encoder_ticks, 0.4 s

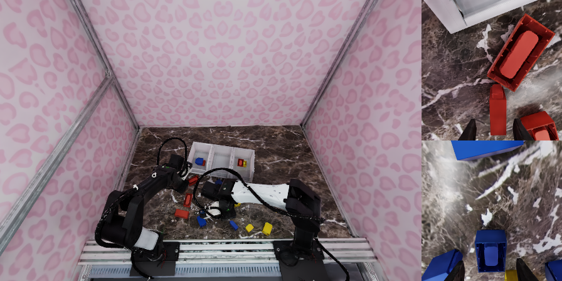R joints 65 107 76 -58 1 -41, 147 3 44, 0 0 -100, 96 27 0, 52. L joints -16 85 49 -39 3 13, 277 215 42, 22 -12 -97, -49 -87 -1, 36. Camera -116 58 889, 64 1 -77, -1 -100 -1
2789,3271,2911,1391,2062,1584,52,1861,3016,2601,1606,2084,2197,36

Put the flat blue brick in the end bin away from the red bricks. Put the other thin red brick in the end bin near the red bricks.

2790,3294,2888,1442,2060,1584,51,1853,3056,2573,1683,2081,2188,35
